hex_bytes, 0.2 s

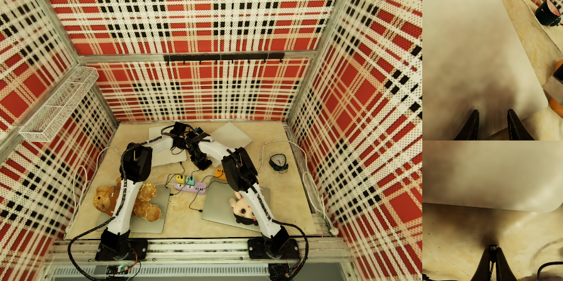R -68 852 514, -4 100 4, 68 6 -73, 9. L -61 835 623, 82 57 7, 35 -39 -85, 32. Camera 870, -1 77 64, 100 2 0

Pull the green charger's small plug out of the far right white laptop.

8247958068948196FEFFF8846E377296E8A37EAA69
